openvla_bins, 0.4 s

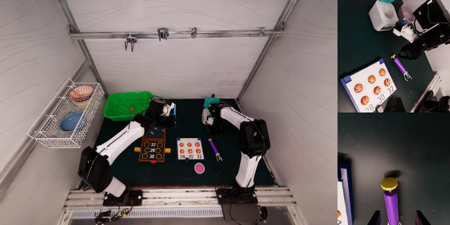R 302 158 917, 4 71 70, 98 -17 12, 41. L 49 56 761, 76 11 64, 65 -10 -75, 0. Camera 874, -1 -65 -76

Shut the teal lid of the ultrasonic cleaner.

130 57 136 178 133 143 113 128 128 128 128 128 128 0
